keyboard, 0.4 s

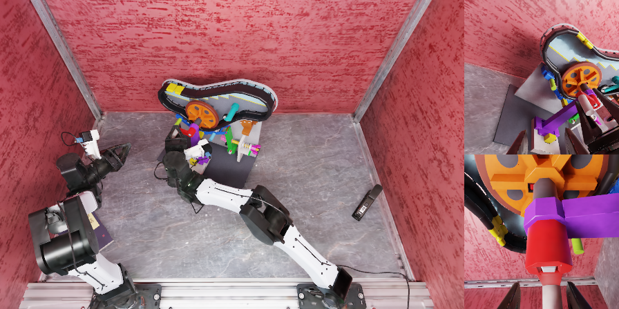R -168 756 608, -12 -3 99, -6 100 2, 41. L -330 760 549, 53 9 84, 68 -65 -35, 35. Camera 962, 2 82 57, 100 -3 0

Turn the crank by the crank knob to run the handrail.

R> a4 s1 x1 L> x1
